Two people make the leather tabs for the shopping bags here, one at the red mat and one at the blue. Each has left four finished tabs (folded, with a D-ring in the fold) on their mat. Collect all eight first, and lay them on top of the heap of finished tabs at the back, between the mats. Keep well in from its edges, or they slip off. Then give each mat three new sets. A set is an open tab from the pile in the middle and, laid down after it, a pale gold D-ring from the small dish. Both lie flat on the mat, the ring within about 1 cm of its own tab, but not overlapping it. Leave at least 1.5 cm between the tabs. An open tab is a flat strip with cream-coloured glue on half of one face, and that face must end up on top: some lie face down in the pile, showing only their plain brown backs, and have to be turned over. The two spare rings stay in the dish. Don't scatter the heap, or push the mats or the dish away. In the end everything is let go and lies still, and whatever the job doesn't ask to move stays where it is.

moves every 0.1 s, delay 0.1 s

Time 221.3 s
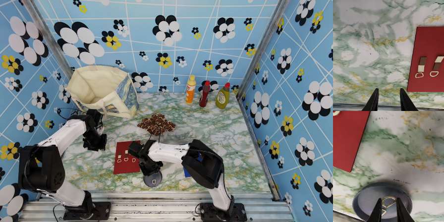C550 R478719327498600501586501551020 L410702352499600498600501508031

R505508495
R502503497
hold
hold
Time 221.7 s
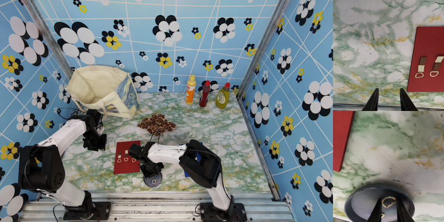C550 R479721325501600499586500552020 L410702352499600498600501508031

hold
R500500500500500500514
R500499500500500500513
R500493500500500500510
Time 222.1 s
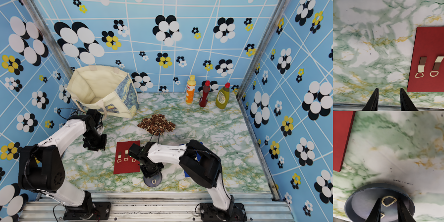C550 R479721325501600499586500552027 L410702352499600498600501508031

R500488500
R506479502500501500500
R511471504500502501500
R525468509501504502500
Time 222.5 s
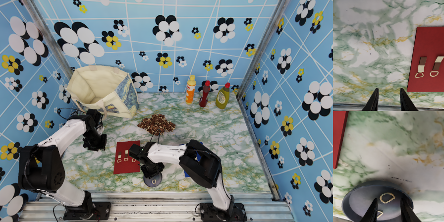C550 R480721324503600498586498552031 L410702352499600498600501508031

R536467513501506503500
R556473517501509502500
R568480519500510500500
R578483519500510500500
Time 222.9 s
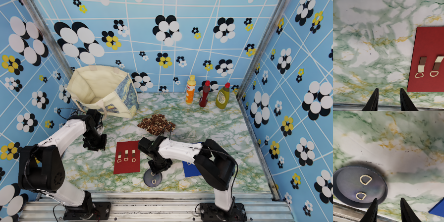C550 R492713328501600498589500545031 L410702352499600498600501508031

R581483521501510501500
R585482522501510501500
R587482522501509501500
R587483520501508501500
